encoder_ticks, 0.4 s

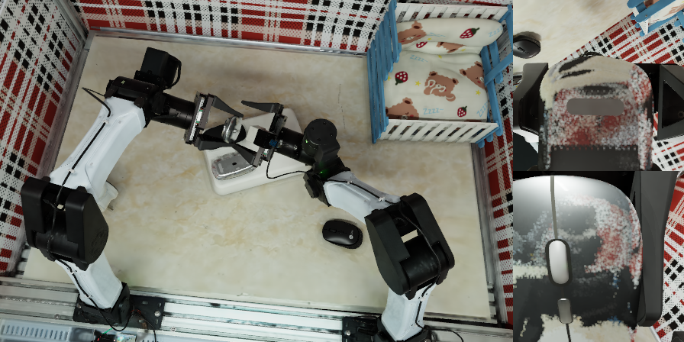R joints 31 117 64 52 -42 -31, 404 67 191, 30 95 0, 83 -26 50, 86. L joints -10 110 93 -54 68 -79, 377 80 222, -3 -93 -37, 84 -23 50, 55. Camera 36 7 919, 34 2 -94, 10 -100 2
2405,3377,2778,2637,1574,1696,86,1935,3294,3106,1438,2817,1154,55

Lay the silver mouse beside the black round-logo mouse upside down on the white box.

2409,3374,2772,2654,1548,1692,86,1935,3294,3106,1438,2817,1154,14
